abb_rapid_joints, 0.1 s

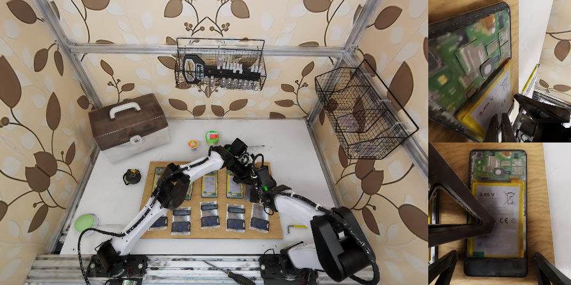R joints 22 78 32 -19 13 25, 272 -233 31, 47 -5 -88, -10 -99 1, 87. L joints -46 158 137 -42 51 -39, 317 -222 33, -37 -75 -55, -15 -54 83, 2. Camera -123 -33 894, 61 0 -79, 0 -100 1
T_ROB_R: MoveAbsJ [21.9,78.1,32.0,-18.6,13.1,24.7], vmax, fine, tool0;
T_ROB_R: g_MoveTo 87.4;
T_ROB_L: MoveAbsJ [-46.0,158.1,137.4,-41.5,51.3,-39.3], vmax, fine, tool0;
T_ROB_L: g_MoveTo 2.3;

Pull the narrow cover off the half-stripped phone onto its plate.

T_ROB_R: MoveAbsJ [21.6,78.1,30.6,-17.8,12.3,24.3], vmax, fine, tool0;
T_ROB_R: g_MoveTo 87.9;
T_ROB_L: MoveAbsJ [-46.2,160.2,137.8,-43.8,48.3,-39.3], vmax, fine, tool0;
T_ROB_L: g_MoveTo 2.8;
